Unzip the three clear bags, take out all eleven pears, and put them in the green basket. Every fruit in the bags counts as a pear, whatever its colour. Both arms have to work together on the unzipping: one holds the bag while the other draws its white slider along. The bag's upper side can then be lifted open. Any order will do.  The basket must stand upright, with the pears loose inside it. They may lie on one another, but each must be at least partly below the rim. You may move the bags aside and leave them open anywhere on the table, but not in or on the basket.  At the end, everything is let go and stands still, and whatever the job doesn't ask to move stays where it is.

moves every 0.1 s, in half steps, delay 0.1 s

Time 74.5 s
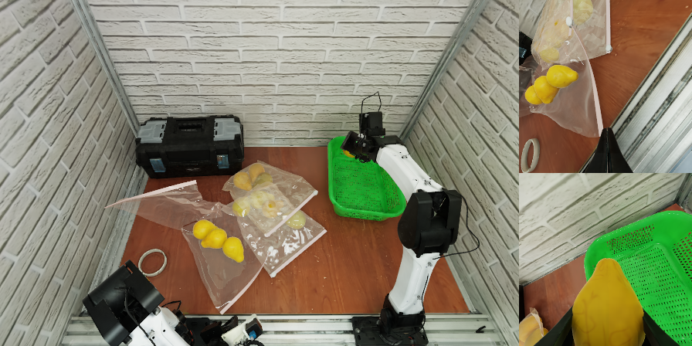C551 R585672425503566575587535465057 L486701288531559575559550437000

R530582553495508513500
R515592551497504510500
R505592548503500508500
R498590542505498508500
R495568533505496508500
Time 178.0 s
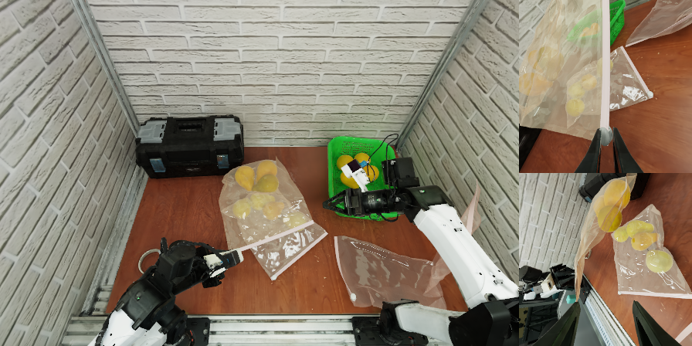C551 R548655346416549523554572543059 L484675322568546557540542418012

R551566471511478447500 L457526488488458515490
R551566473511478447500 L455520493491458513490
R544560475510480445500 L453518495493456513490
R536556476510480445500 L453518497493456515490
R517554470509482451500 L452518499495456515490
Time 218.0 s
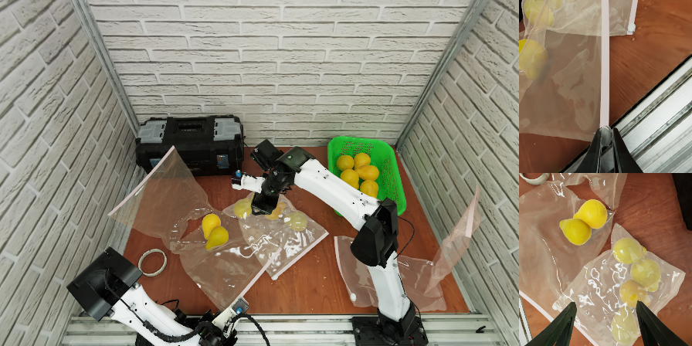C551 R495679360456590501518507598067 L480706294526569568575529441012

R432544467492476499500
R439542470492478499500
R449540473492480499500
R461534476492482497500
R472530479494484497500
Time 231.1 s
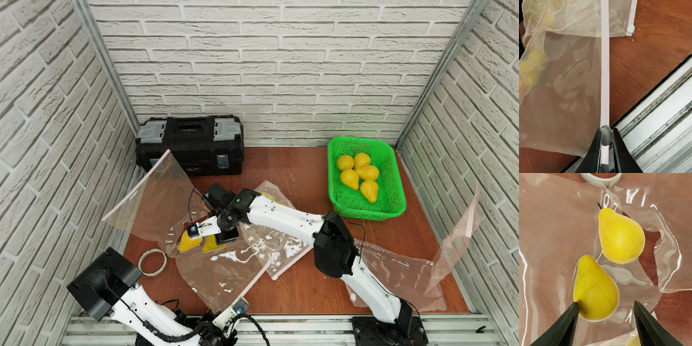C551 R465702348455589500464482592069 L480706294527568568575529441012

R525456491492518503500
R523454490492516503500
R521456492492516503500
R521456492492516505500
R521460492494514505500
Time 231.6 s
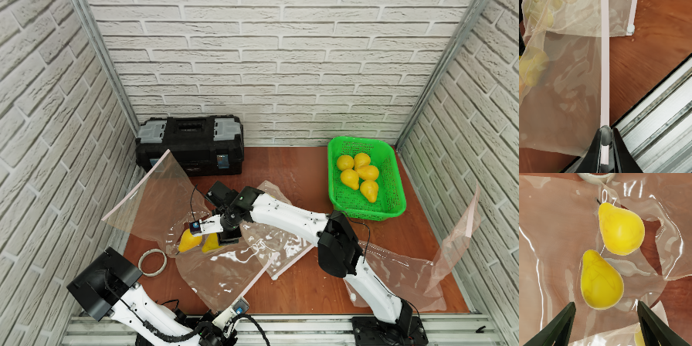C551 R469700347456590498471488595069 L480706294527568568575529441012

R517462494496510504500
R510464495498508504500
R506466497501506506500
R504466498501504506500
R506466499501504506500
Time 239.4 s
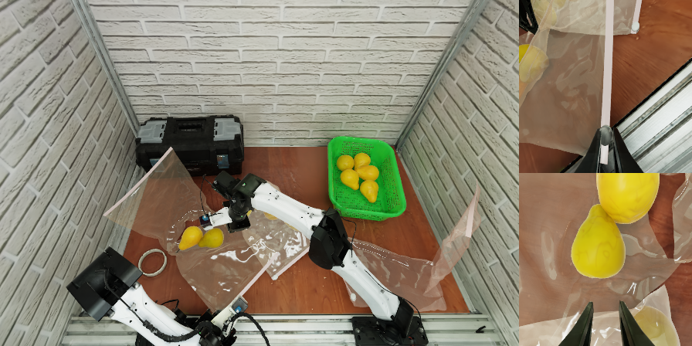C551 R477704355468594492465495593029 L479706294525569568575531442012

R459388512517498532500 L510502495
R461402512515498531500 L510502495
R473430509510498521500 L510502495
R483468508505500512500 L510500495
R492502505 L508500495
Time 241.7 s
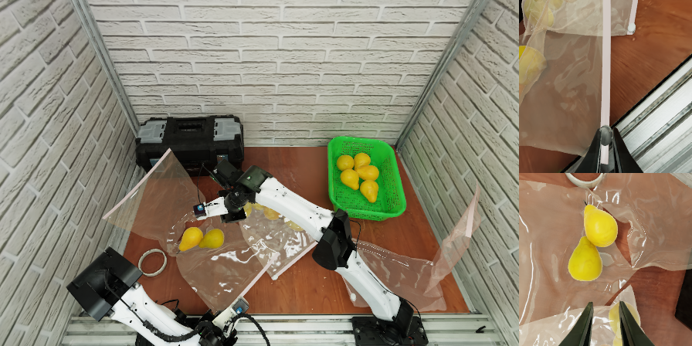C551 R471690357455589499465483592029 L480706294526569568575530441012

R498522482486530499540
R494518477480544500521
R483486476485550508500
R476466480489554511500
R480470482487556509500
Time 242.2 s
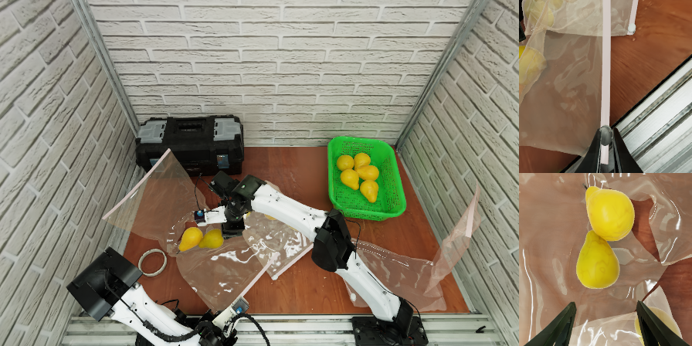C551 R472700351460592494481499598068 L480706294526569568575530441012

R481470488487558509500
R481472492487560509500
R477490496493546509500
R471502493497532508500
R471506491501518508500
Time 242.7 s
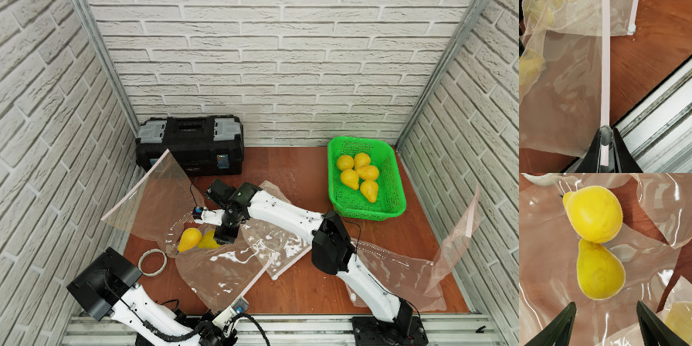C551 R468704349458591497514509599068 L480706294527569568575529441012

R473512489503510506500
R475520491502504504500
R479524492
R481528492
R485530492
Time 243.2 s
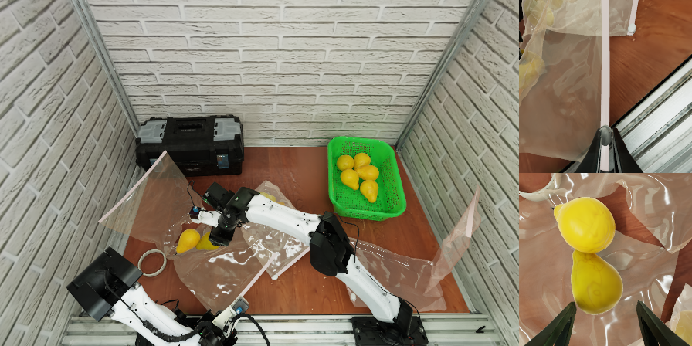C551 R465706349455589500517509598068 L480706294527569568575529441012

R487528489
R487528487
R487530487
R487532487
R488532485
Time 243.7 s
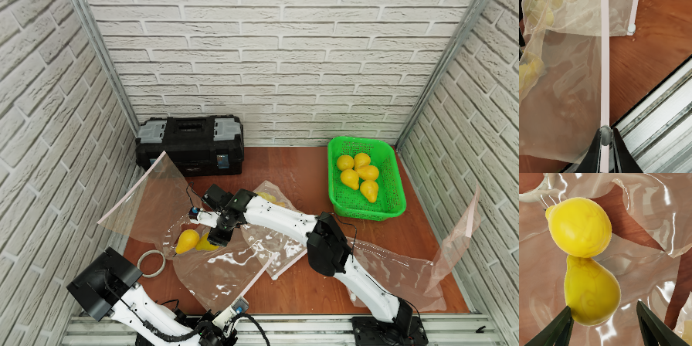C551 R463708350454589501517508598068 L480706294527569568576529441012

R493530487
R495530486
R494530484
R495530486
R495530486
R497530486
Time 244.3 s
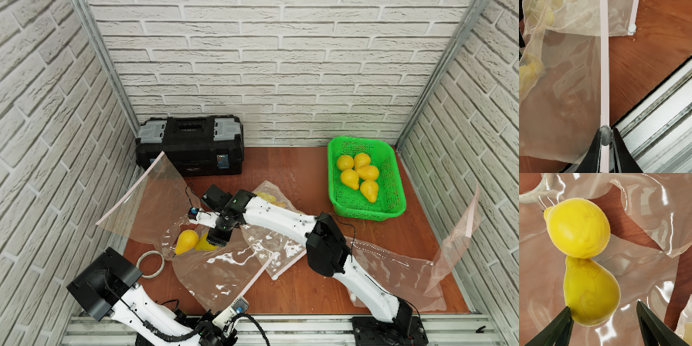C551 R462708350453588502518508598068 L480706294526568568575529441012

R499528486497500494500
R503526486495500494500
R505526485495498492500
R504526483495498492500
R504526483495498492500
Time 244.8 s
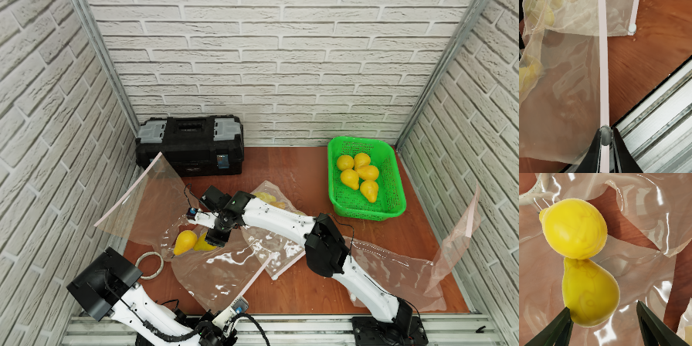C551 R461708350453588503518506598068 L479706294526568568575529441012

R508524483493498493500
R508524485493498493500
R508524483493498493500
R508524483493498493500
R508524483493498493500
R516506482493498493500
R524488481493498493500
R526478481497490492508
R526468479501484492508
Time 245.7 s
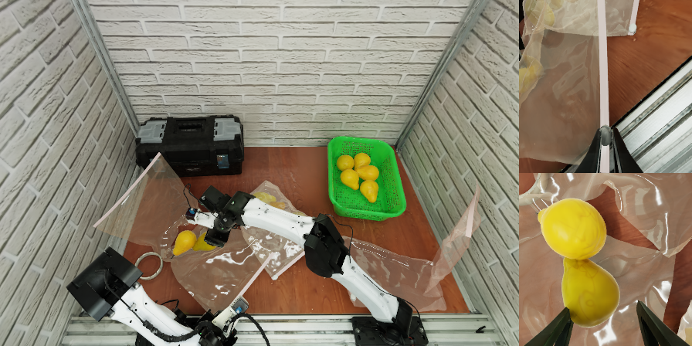C551 R461709350453588503518506598071 L479706294526568568575529441012

R518462480507470493505
R514460480511460493500
R508456483515452492500
R501458486520448496500
R495460490522446498500
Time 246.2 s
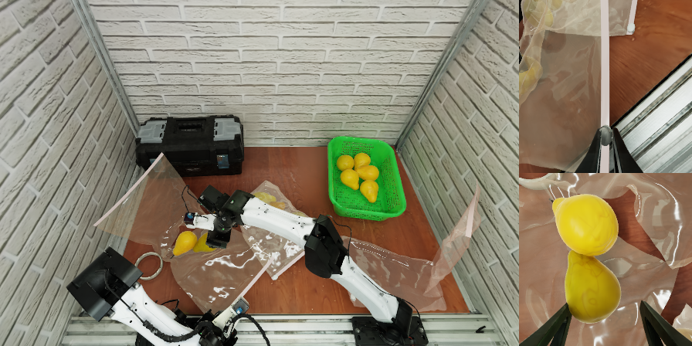C551 R461707348456590500499499600075 L480706294527569568575530441012

R495458492522446498500
R491456495522446498500
R492454497522446500500
R500456500516460500500
R508456503510476501500
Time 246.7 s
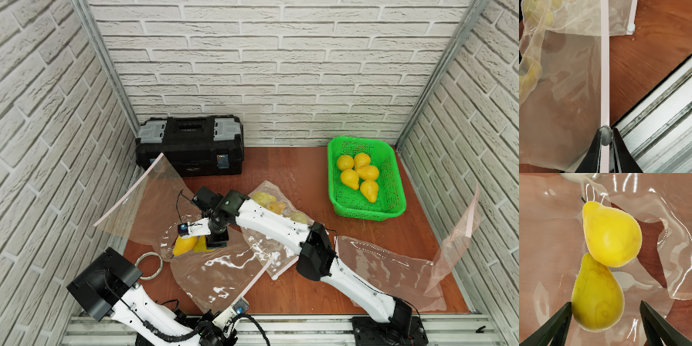C551 R459707347458591497469488594076 L480706294527569568575530441012

R513456505506488503500
R511458505504494504500
R509458507502496504500
R509458507502496504500
R509458507
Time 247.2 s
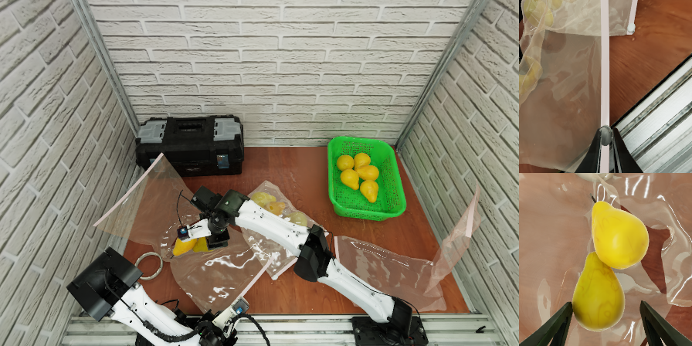C551 R459706347459591497464487592076 L480706294527569568575530441012

R509460507
R503466508
R499472506503502506500
R495474507503502506500
R492476505503502508500
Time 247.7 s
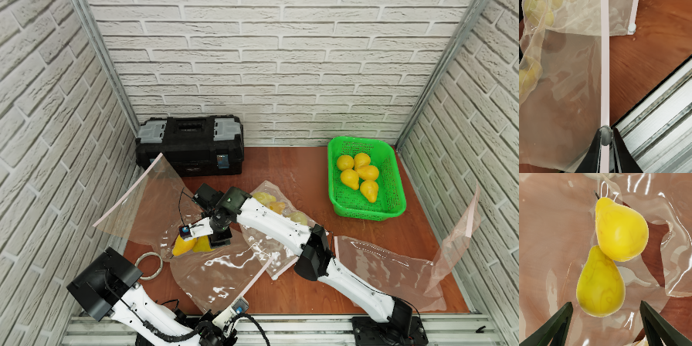C551 R461704347460592495463489592076 L479706294526569568575530441012

R493478507505502508500
R493482507505502506500
R493488507505502506500
R493496507
R495504507
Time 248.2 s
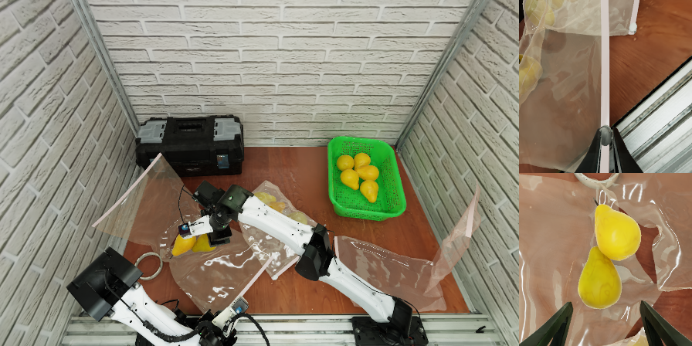C551 R460700347457590497463486592076 L479706294526569568575530441012

R498512504
R500514504
R500506502
R498498504
R498494504
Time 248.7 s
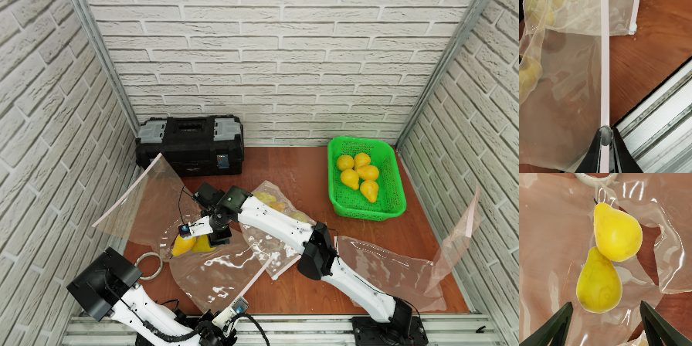C551 R460702347458590497463486592076 L479706294526569568575530441012

R500496502
hold
R504504498
R504506498
R502504498
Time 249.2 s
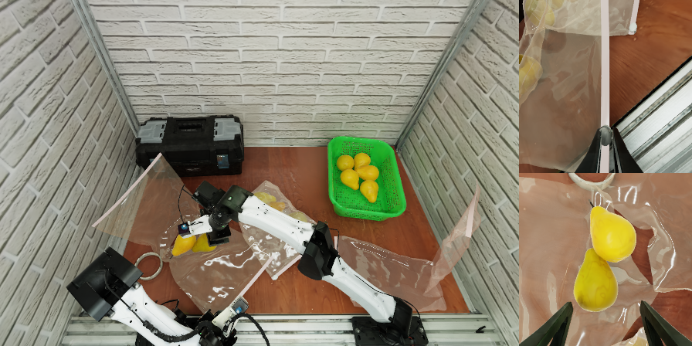C551 R460701348457590498464485592076 L479706294526569568575530441012

R502502498
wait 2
R505496508504504502495
R506490516511506507495
R507482531520514514492
R495462551533520527492
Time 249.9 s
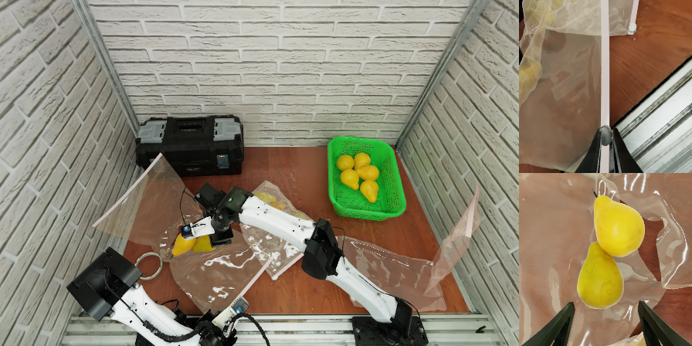C551 R464703347460592499465486593069 L479706294526569568575530441012

R470464559533518529492
R452478559527514527492
R445500552520510520492
R452524541513508513492
R459558528507504507492
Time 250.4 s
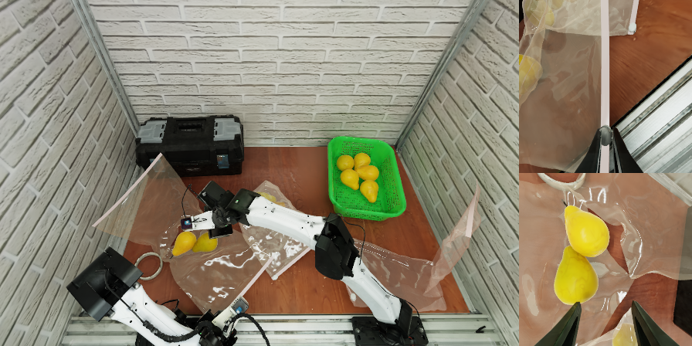C551 R459696355448584516476467591054 L479706294526569568575530441012

R470588517502504500492
R477602510500502498492
R481602508500502498492
R498582516500500498492
R513564527500500498492
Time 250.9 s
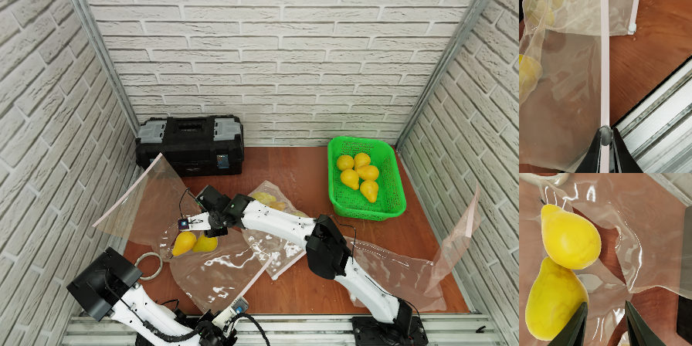C551 R455705357447583518478466591039 L479706294526569568575530441012

R524550534500500498492
R532540539500498498492
R534526541500498498492
R532510539500496500492
R541512542502498498492
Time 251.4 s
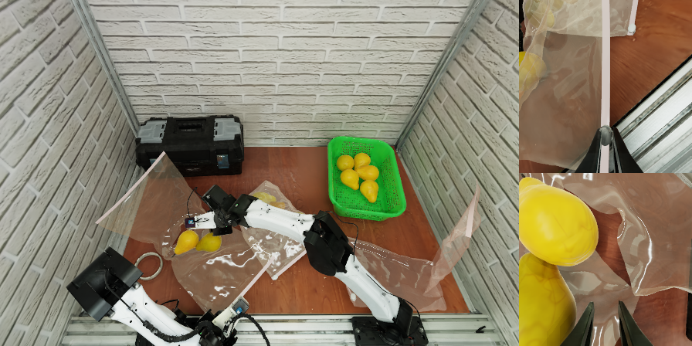C551 R459710362447583517478467592024 L480706294527568568575530441012

R545510546502498498492
R539472526502498498492
R531436507502498498492
R530428477502498496494
R526426457502496498495
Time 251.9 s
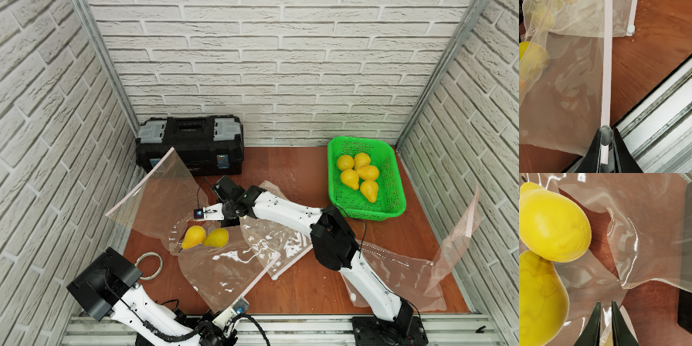C551 R466704367448583518479467592009 L480706294527568568575530441012

R525446447500496496540
R520474442497494492540
R516498446493494491540
R514514462493496491530
R517516468493496489523
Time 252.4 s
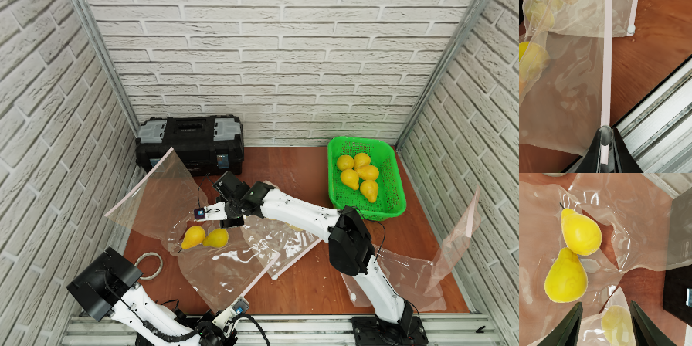C551 R469694358448584516476467591069 L480706294527568568575530441012

R515510470491496489507
R513508469491494489500
R509502469491492491500
R505496471493492495500
R501494472493492495500
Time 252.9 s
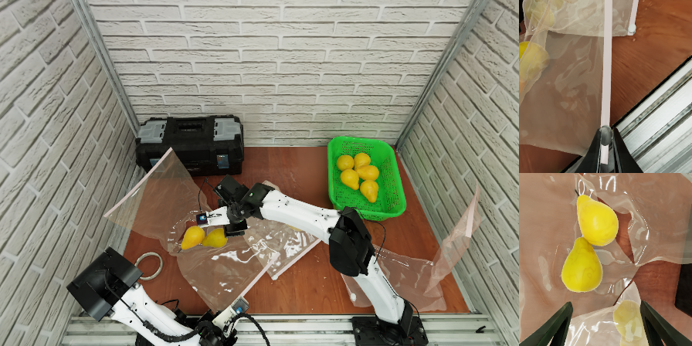C551 R473696355454588512473473593076 L480706294526568568575530441012

R501496470493490495500
R499492472494490497500
R496494478496492498500
R496496484496494500500
R493496487498494502500
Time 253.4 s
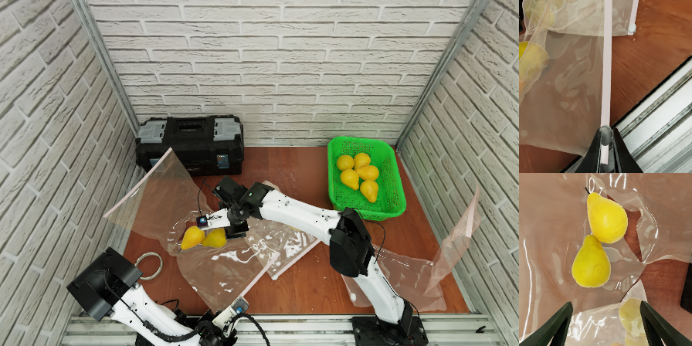C551 R474696353457590509471477593076 L479706294526568568575530441012

R491494489498494502500
R491494489498494502500
R493494491498494502500
R495498492
R498502496
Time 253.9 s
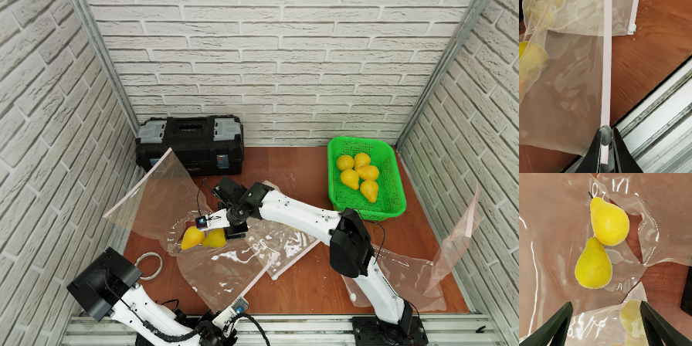C551 R473695351456589507470477592076 L479706294526569568575530441012

hold
hold
hold
R491514495491510495500
R483528488483520488500
R476546486478526484500
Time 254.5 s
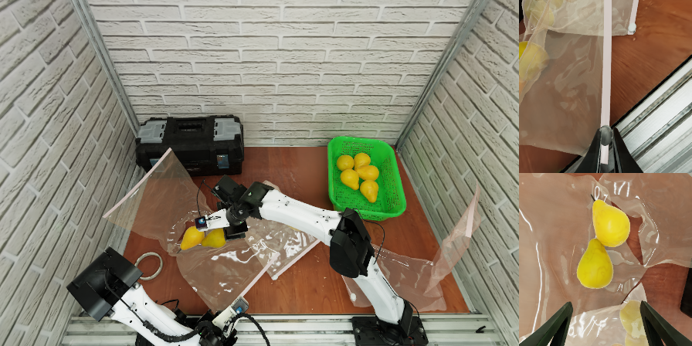C551 R471691351454589507471477593076 L479706294526569568575530441012

R486580481473528477500
R506600481475522474500
R513594491482516478500
R512578497490512483500
R502566504495508488500
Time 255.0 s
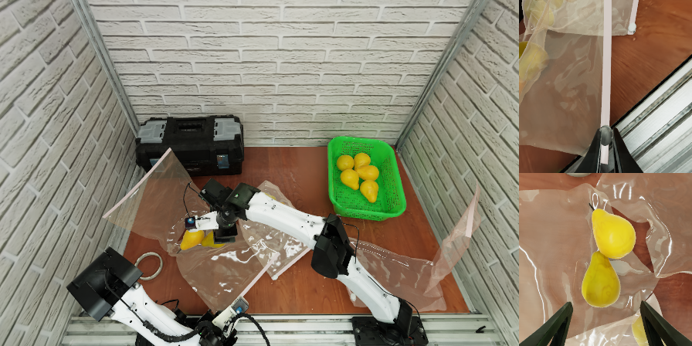C551 R467699348460592502478488597076 L479706294526569568575530441012

R499568506497506490500
R495570507497506492500
R497562506497506492500
R498558504497506492500
R497556510499504494495
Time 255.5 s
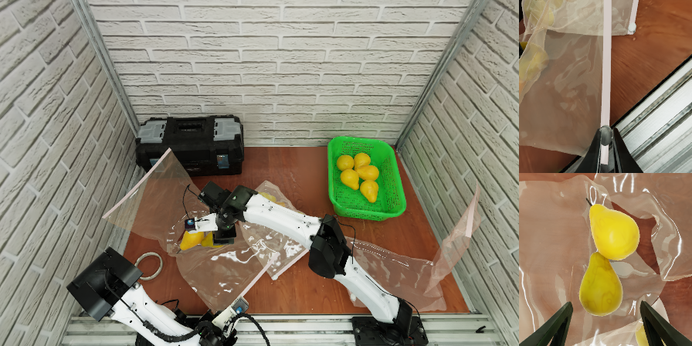C551 R466702349460592503479488597076 L479706294526569568575529441012

R494556519502502498495
R489556527506500501494
R485554532509498505500
R493554529506498501500
R493550529506498501500
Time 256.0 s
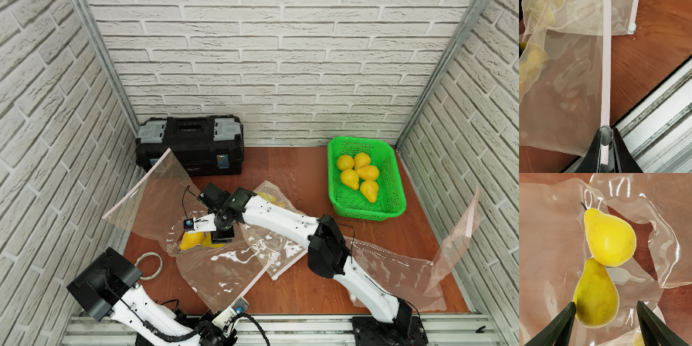C551 R463704350458590504478485596068 L479706294526569568575529441012

R491544527506500501500
R493548529504500502500
R497556526
R499564524
R500570520499502494500
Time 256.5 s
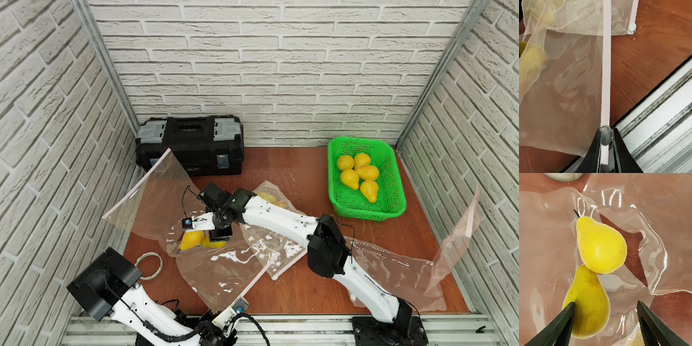C551 R461704353453588507477480595068 L479706294526569568575529441012

R498564516499502494500
R500550516
R502546518
R504546516499504494500
R504546516499504494500
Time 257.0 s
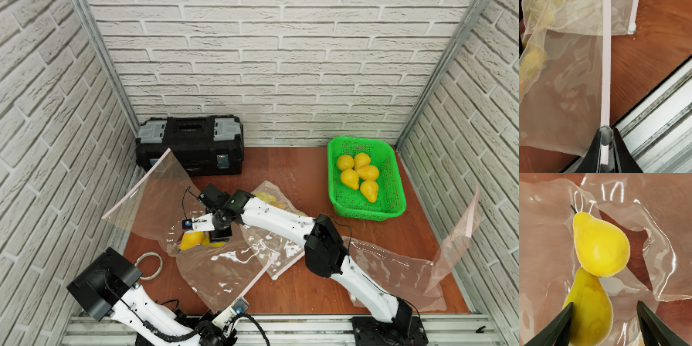C551 R460707353454588507476481595068 L479706294526569568575529441012

R504546516499504494500
R509542511499504494500
R511534511499504494500
R513526511499504494500
R513524509499504494500
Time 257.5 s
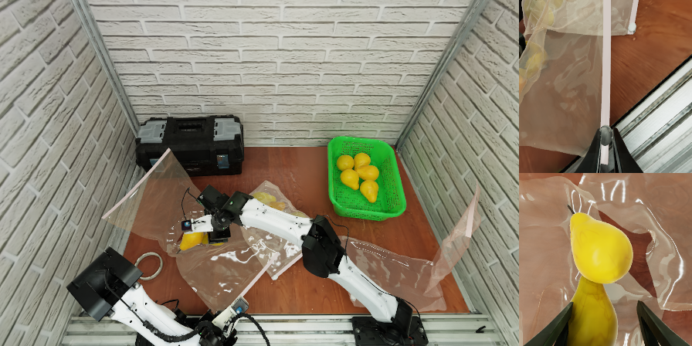C551 R459709354453588506476481595068 L479706294526569568575530441012

R513522507499504494500
R513520505499502494500
R515518505499502492500
R514516503499502492500
R514516503499502492500
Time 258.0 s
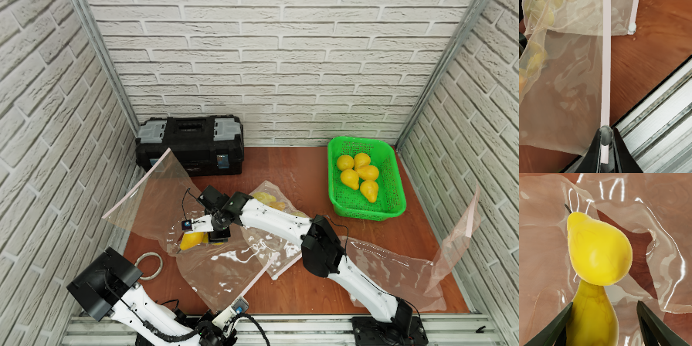C551 R459710354453588506477481595068 L479706294526569568575530441012

R512514503499502494500
R510504503
R508502497
R503500494
R501498492
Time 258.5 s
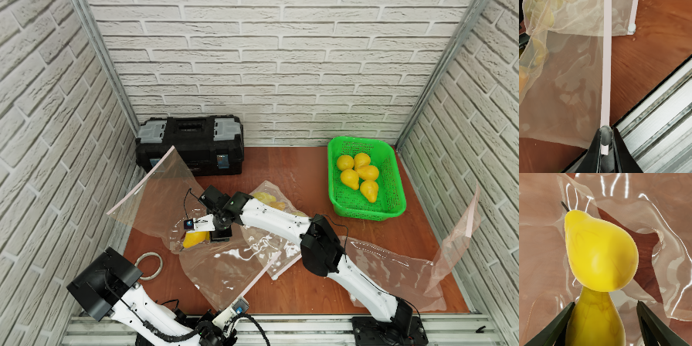C551 R460712356455589507478481596068 L479706294526568568575530441012

R501498492
R501498490
R501498492
R501498492
R501498492
R501496492
R499496492
R509498491
R519498490
R527498489
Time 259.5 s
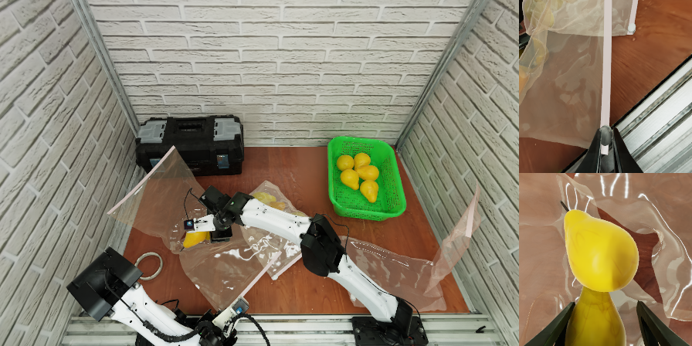C551 R461712356454589508478480596068 L480706294527569568575530440012

R529500491
R519498492 L496498502
R509498489496496498505 L494498505
R503498488496494498495 L494498505
R503498486496494498492 L494498505
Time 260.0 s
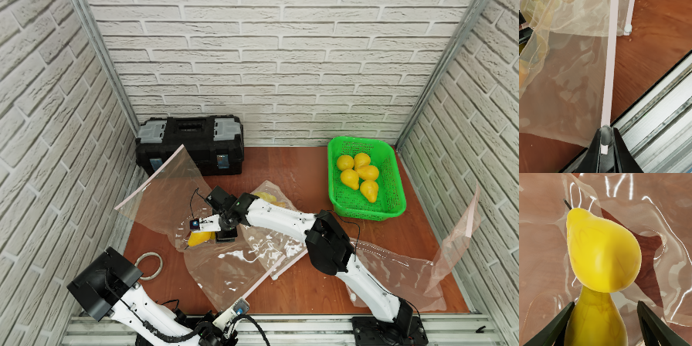C551 R465713357455589509480480596068 L480706293528569567575528440012

R501498486496494498492 L494498505
R497494488 L494498505
R495492490 L494498505
R493492491 L496498504
R493492493 L496498502
